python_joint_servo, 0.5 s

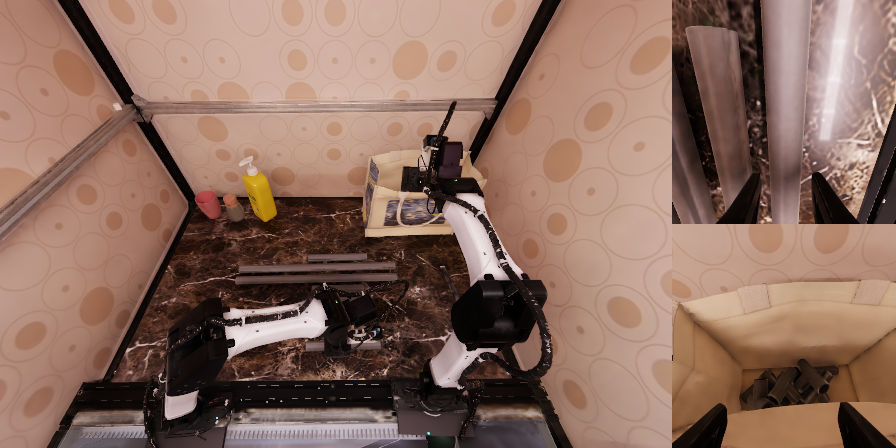R joints 2 99 101 -33 2 0, 514 -333 317, 84 -6 -53, -7 -100 1, 79. L joints -72 118 87 -55 1 21, 133 -75 44, 1 -8 -100, -100 3 -1, 37. Camera -55 -51 795, 64 -4 -77, -6 -100 1
right.servo_j([0.037, 1.731, 1.757, -0.577, 0.026, 0.005])
right.gripper.move(0.079)
left.servo_j([-1.249, 2.051, 1.515, -0.956, 0.009, 0.365])
left.gripper.move(0.037)

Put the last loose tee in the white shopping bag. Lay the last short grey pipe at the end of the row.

right.servo_j([0.046, 1.663, 1.688, -0.540, 0.034, 0.010])
right.gripper.move(0.080)
left.servo_j([-1.248, 2.084, 1.502, -0.949, 0.008, 0.368])
